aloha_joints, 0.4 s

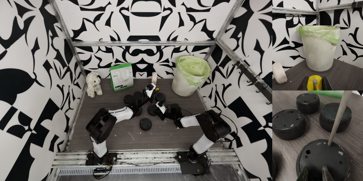R joints 21 97 28 37 -26 -15, 331 -93 56, 55 69 -48, 78 -62 -1, 22. L joints -41 102 60 49 10 1, 380 -73 268, 61 -79 7, -79 -61 -3, 22. Camera -129 98 898, 63 -3 -78, -2 -100 2
[-0.712, 1.789, 1.039, 0.851, 0.180, 0.014, 0.23, 0.372, 1.687, 0.485, 0.652, -0.446, -0.258, 0.23]

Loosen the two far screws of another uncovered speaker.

[-0.867, 1.816, 1.057, 0.786, -0.404, 0.019, 0.00, 0.361, 1.682, 0.472, 0.593, -0.440, -0.271, 0.23]
